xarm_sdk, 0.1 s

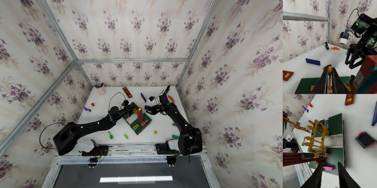R 278 -145 167, 24 70 -68, 61 -65 -45, 30. L 295 -21 236, 61 -79 -6, -79 -61 2, 8. Camera -128 -71 883, 65 -1 -76, -2 -100 0
right.set_servo_cartesian([278.5, -144.7, 167.5, -146.0, -35.5, 22.1])
right.set_gripper_position(302)
left.set_servo_cartesian([294.5, -20.7, 235.7, 158.4, -86.6, -30.5])
left.set_gripper_position(78)

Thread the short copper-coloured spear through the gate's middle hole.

right.set_servo_cartesian([278.6, -144.8, 167.6, -146.1, -35.5, 22.0])
right.set_gripper_position(308)
left.set_servo_cartesian([293.0, -21.5, 239.5, 154.1, -89.4, -27.1])
left.set_gripper_position(0)
